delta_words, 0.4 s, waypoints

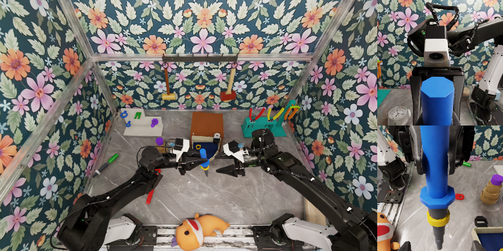R 115 626 324, -94 33 0, 0 2 100, 54. L 50 574 323, 99 -15 0, 0 -1 -100, 20. Camera 889, 0 77 64, 100 1 0

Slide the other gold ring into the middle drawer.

R left 28 down 8 near 1 tipaway 1 tipleft 1 open 1 L right 0 close 20
